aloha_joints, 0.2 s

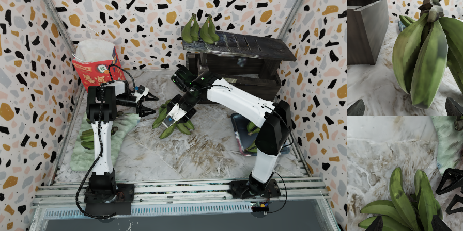R joints 45 105 98 -63 -18 -93, 256 32 194, 1 46 -89, 62 69 37, 55. L joints -3 144 104 -76 80 112, 408 121 81, -11 -98 -15, -99 11 7, 87. Camera -179 46 851, 56 -2 -83, -3 -100 0
[-0.045, 2.507, 1.818, -1.323, 1.399, 1.950, 0.93, 0.786, 1.827, 1.713, -1.097, -0.322, -1.618, 0.59]

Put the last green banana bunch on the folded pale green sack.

[-0.045, 2.496, 1.798, -1.316, 1.323, 1.928, 0.94, 0.786, 1.827, 1.713, -1.097, -0.322, -1.618, 0.58]
